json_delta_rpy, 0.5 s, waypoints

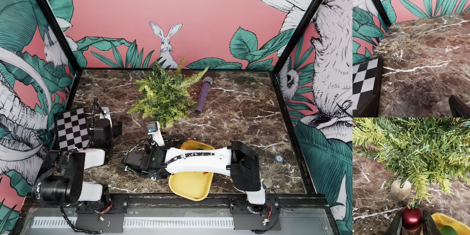R 218 63 180, 90 -10 -42, 3 -96 28, 26. L 344 335 81, 86 27 -43, 19 -96 -22, 94. Camera -162 28 924, 53 -2 -85, 0 -100 2

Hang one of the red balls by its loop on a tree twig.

{"right": {"position": {"x": 7.6, "y": 2.5, "z": -0.8}, "rotation": {"roll": 0.4, "pitch": -0.1, "yaw": -0.1}, "grip": 0.23}, "left": {"position": {"x": 0.2, "y": 0.0, "z": 0.3}}}
